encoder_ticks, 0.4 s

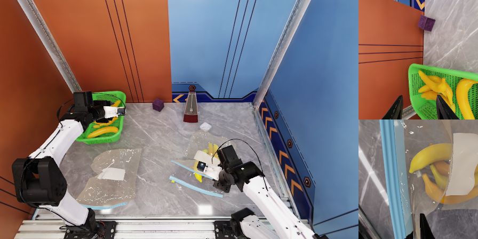R joints 21 53 41 -57 -5 -46, 178 -222 116, 30 20 -93, 89 -40 20, 7. L joints 1 95 80 -21 16 90, 483 266 244, 78 -26 -56, -59 -1 -81, 45. Camera -132 -63 880, 65 0 -76, 0 -100 0
2292,2650,2512,1398,1991,1527,7,2057,3130,2954,1812,2229,3070,45

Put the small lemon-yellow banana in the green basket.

2292,2650,2512,1398,1991,1527,0,1960,3067,2903,1804,2163,3056,45
